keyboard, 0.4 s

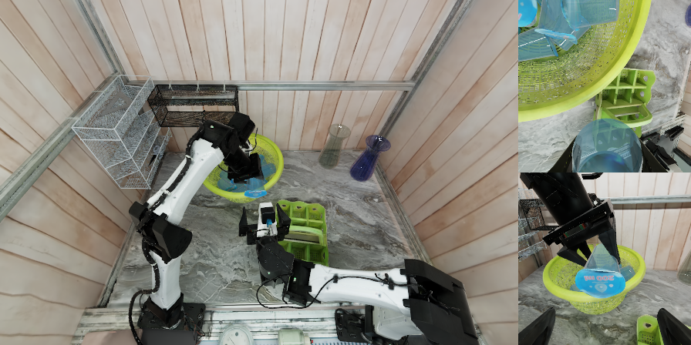R 6 536 300, -14 3 99, 99 4 14, 94. L -14 542 419, 41 90 13, 91 -41 1, 44. Camera 799, 0 77 64, 100 0 0

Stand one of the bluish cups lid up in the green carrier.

L> f1 s9 k1 q2 x44
